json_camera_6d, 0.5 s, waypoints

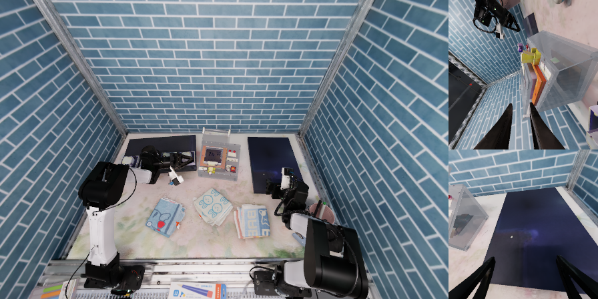R 252 151 809, -8 -40 91, 99 5 10, 94. L -161 50 829, 99 -11 11, -8 28 96, 27. Camera 800, 1 -64 -77
{"right": {"position": [0.252, 0.151, 0.809], "rotation": [0.088, -0.916, -0.392, 0.993, 0.051, 0.104], "gripper": 0.094}, "left": {"position": [-0.161, 0.050, 0.829], "rotation": [0.133, 0.953, -0.271, -0.076, 0.283, 0.956], "gripper": 0.027}}

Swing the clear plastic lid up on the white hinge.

{"right": {"position": [0.252, 0.151, 0.809], "rotation": [0.088, -0.916, -0.392, 0.993, 0.051, 0.104], "gripper": 0.094}, "left": {"position": [-0.144, 0.049, 0.842], "rotation": [0.160, 0.952, -0.263, -0.087, 0.279, 0.957], "gripper": 0.026}}
